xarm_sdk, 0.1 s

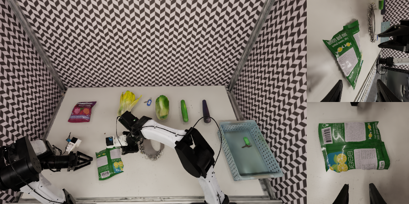R 256 104 70, -12 51 -85, 97 24 1, 30. L 206 266 62, 19 -88 -43, -4 -45 89, 56. Camera -109 -48 883, 64 0 -77, -1 -100 -1
right.set_servo_cartesian([256.0, 104.1, 70.1, 179.5, -31.4, 103.9])
right.set_gripper_position(277)
left.set_servo_cartesian([205.9, 265.9, 61.8, 115.8, -7.2, 8.9])
left.set_gripper_position(507)

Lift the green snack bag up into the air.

right.set_servo_cartesian([253.0, 113.1, 62.7, 180.4, -29.9, 104.3])
right.set_gripper_position(276)
left.set_servo_cartesian([199.1, 261.2, 62.7, 110.3, 0.0, 15.1])
left.set_gripper_position(511)
